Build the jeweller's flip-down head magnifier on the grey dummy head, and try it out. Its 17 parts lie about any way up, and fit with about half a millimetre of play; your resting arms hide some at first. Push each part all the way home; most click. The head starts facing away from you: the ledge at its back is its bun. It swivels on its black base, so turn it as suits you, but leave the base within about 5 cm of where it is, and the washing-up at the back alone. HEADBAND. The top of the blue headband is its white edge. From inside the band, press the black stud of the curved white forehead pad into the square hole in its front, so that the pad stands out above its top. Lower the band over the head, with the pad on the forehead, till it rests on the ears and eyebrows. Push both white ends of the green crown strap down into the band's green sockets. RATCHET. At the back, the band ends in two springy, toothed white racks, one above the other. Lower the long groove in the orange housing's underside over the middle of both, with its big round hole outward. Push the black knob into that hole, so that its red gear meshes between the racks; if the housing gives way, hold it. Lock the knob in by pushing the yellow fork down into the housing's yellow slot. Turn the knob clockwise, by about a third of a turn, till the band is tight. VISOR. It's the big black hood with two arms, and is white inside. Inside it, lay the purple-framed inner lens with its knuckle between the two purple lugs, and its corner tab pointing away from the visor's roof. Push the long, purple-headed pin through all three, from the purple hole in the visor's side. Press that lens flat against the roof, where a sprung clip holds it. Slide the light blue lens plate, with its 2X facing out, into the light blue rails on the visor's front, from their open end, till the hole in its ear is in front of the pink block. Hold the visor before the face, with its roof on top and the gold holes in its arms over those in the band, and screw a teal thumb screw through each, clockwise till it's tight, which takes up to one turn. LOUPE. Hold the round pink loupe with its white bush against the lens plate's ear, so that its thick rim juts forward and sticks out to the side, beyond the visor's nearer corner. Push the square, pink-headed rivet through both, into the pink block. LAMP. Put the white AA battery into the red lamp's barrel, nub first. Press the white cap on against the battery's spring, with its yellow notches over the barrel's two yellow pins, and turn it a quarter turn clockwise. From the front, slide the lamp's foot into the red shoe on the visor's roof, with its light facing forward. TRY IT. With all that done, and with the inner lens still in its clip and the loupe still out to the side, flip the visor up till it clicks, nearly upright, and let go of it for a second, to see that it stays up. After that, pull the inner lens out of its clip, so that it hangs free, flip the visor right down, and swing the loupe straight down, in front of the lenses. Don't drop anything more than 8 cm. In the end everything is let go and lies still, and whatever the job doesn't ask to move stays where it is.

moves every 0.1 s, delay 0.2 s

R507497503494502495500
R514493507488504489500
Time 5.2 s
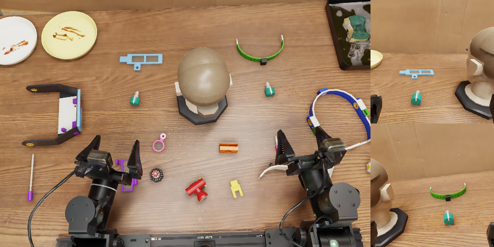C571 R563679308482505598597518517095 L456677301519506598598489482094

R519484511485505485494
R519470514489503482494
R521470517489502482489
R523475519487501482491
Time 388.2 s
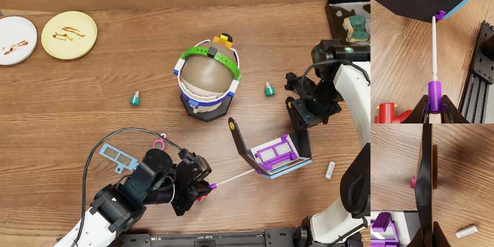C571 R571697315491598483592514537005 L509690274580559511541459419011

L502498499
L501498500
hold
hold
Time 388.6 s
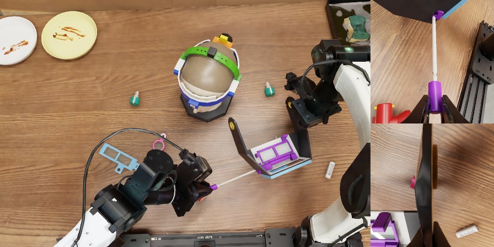C571 R571697315491598483592514537005 L509690274580558511541458419011

hold
hold
hold
hold
hold
hold
L500498501
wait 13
L498499498
L495498496
L495497496
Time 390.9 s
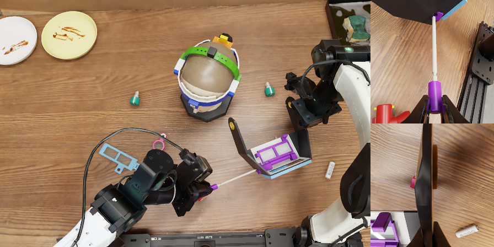C571 R571697315491598483592514537005 L509690274581558511541458419011

L498497498
hold
hold
hold
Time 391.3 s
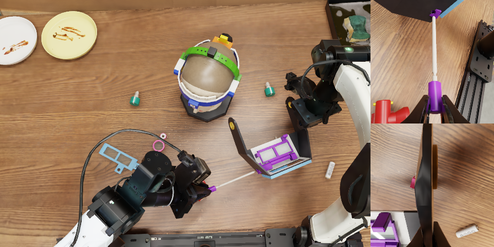C571 R571697315491598483592514537005 L508689273580559510541458419011

L501500501
L504501503
L505501504501501499490
L506502504
L506501503
L505501501
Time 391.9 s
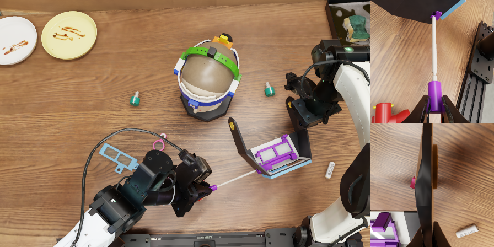C571 R571697315491598483592514537005 L509689274581558510541458419011

L503500500
L502499501
L502499501
L502499501
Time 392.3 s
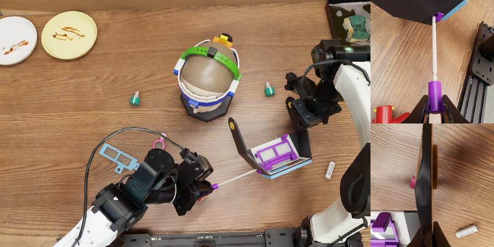C571 R571697315492598483592514537005 L510690274581558510540458419011

L502499501
L502499501
L502499501
hold
hold
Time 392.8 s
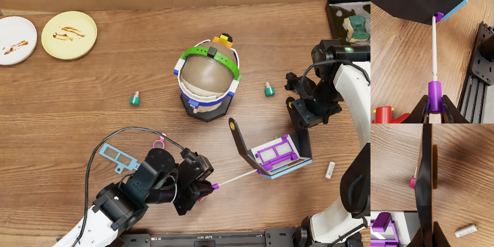C571 R571697315492598483592514537005 L510690274581558510540458419011

hold
hold
hold
hold
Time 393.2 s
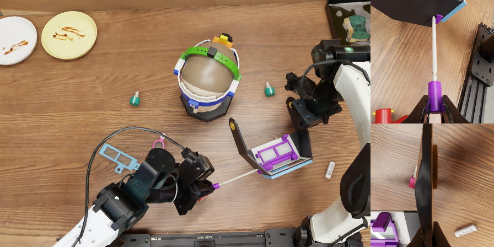C571 R571697315492598483592514537005 L510690274581557510540458418011

hold
hold
hold
hold
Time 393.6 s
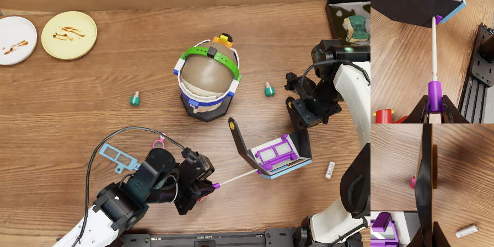C571 R571697315492598483592514537005 L510690275581557510540459418011

L500500499
L501500498
L504501499
L506501500
L507502501
L507501502
L507501502
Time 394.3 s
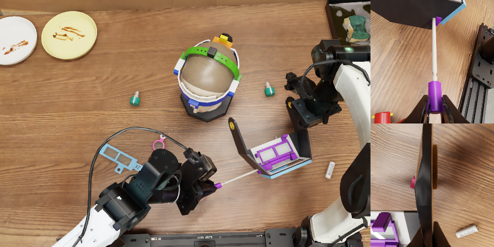C571 R571697315491598483592514537005 L512690275581558511540459418011

L507501502
L507501502
L508501502
L507501502
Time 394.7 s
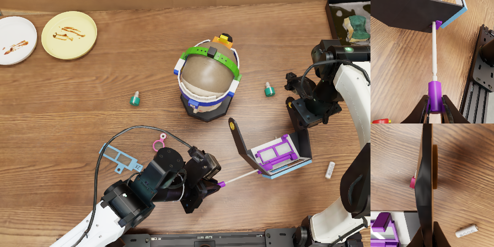C571 R571697315492598483592514537005 L514690276581558511540459418011

L507501502
L508501502
L507501502
L507501502
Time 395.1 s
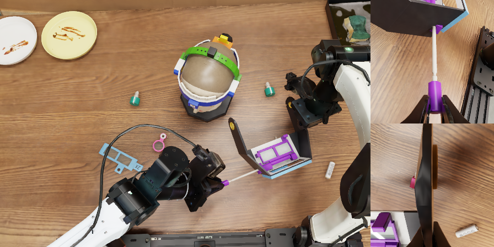C571 R571697315492598483592514537005 L516690276581558511540459418011

L508501502
L507501502
L507501502
L508501502
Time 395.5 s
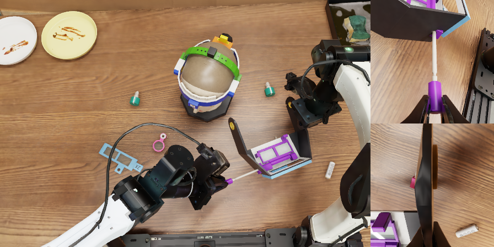C571 R571697315492598483592514537005 L519691277581558511540459418011

L508501502
L508502502
L508501502
L507501502
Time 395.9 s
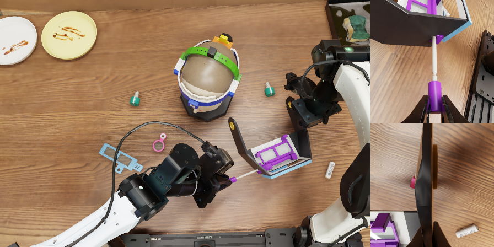C571 R571697315492598483592514537005 L521691278581558511540459418011

L507501502
L508501502
L508501502
L508501502
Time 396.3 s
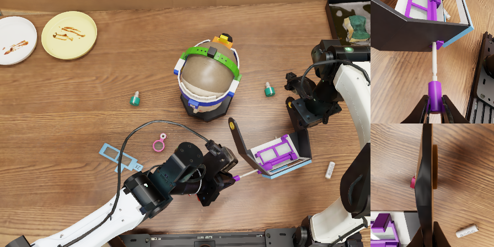C571 R571697315492598483592514537005 L523691279581558511540459418011

L508501502
L507501502
L507501502
L508501502
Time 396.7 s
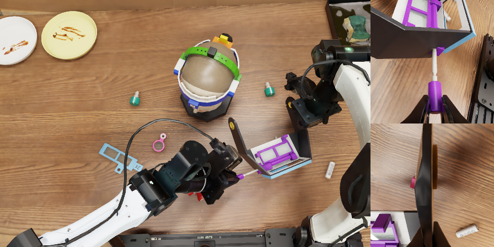C571 R571697315492598483592514537005 L525692280581558511541459418011

L508501502
L508501502
L508502503
L508501502
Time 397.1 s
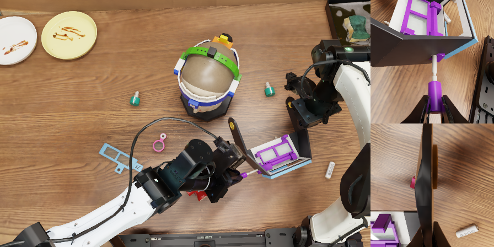C571 R571697315492598483592514537005 L528692281581558511540459418011

L508501502
L508501502
L508501502
L508501502
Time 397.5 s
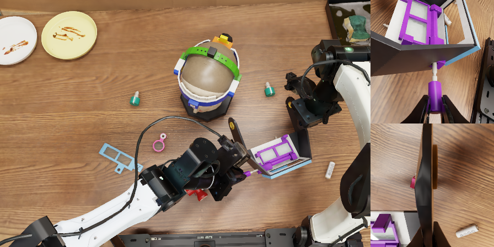C571 R571697315492598483592514537005 L530692282581558511541459418011

L508501503
L508501502
L505501501
L503500501
